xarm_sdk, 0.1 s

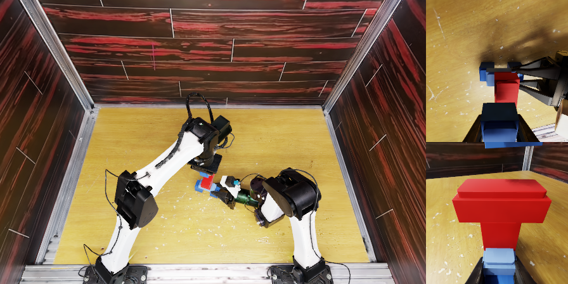R 300 -21 48, 34 92 -20, 94 -35 -1, 31. L 319 16 160, 2 -1 -100, -35 -94 1, 31. Camera -82 14 970, 54 -3 -84, -1 -100 3
right.set_servo_cartesian([299.8, -21.5, 47.8, -177.7, -78.6, 67.1])
right.set_gripper_position(287)
left.set_servo_cartesian([319.3, 15.8, 160.2, 179.6, -1.4, -20.3])
left.set_gripper_position(284)

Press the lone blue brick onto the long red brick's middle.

right.set_servo_cartesian([299.8, -21.2, 47.9, -177.4, -78.6, 66.8])
right.set_gripper_position(0)
left.set_servo_cartesian([314.5, 8.9, 148.1, 180.0, -0.5, -20.5])
left.set_gripper_position(0)
